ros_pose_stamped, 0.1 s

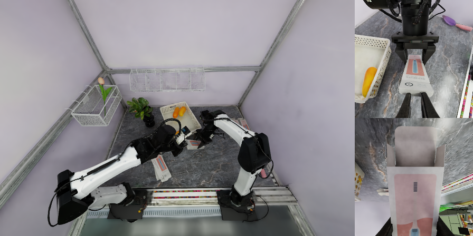R 274 -97 136, -29 47 -83, -87 -50 2, 47. L 227 -12 238, 38 -68 -62, -86 -50 1, 12. Camera -47 22 791, 64 1 -77, 1 -100 0
right_pose: {position: {x: 0.2745, y: -0.0965, z: 0.1355}, orientation: {x: -0.827, y: 0.482, z: 0.256, w: 0.134}}
right_gripper: {position: 0.0474}
left_pose: {position: {x: 0.2273, y: -0.0117, z: 0.2384}, orientation: {x: 0.783, y: -0.447, z: 0.372, w: 0.222}}
left_gripper: {position: 0.0118}

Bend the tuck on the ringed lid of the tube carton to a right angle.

right_pose: {position: {x: 0.2745, y: -0.0969, z: 0.1353}, orientation: {x: -0.828, y: 0.481, z: 0.255, w: 0.133}}
right_gripper: {position: 0.0364}
left_pose: {position: {x: 0.2273, y: -0.0105, z: 0.2413}, orientation: {x: 0.781, y: -0.445, z: 0.377, w: 0.224}}
left_gripper: {position: 0.0119}
